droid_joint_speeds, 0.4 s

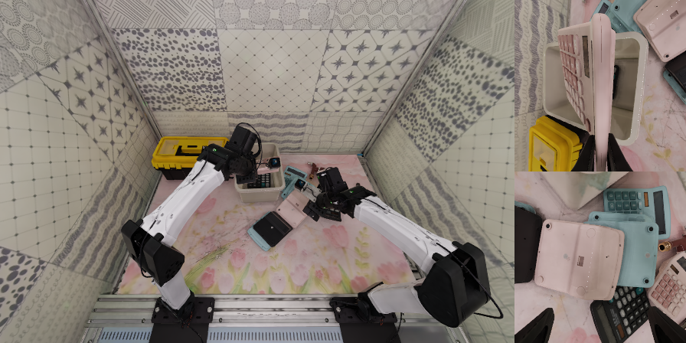R joints 24 85 65 -39 3 -34, 342 -164 140, 48 16 -86, 76 -58 31, 91. L joints -32 102 109 -60 -3 58, 395 75 268, 52 -29 -80, -85 -12 -51, 13. Camera -44 60 799, 63 0 -77, 0 -100 0

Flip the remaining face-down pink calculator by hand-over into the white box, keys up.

[-0.09, 0.20, 0.07, 0.06, -0.04, 0.08, 0.00, 0.01, 0.87, 1.06, -0.42, -0.15, 0.10, 1.00]
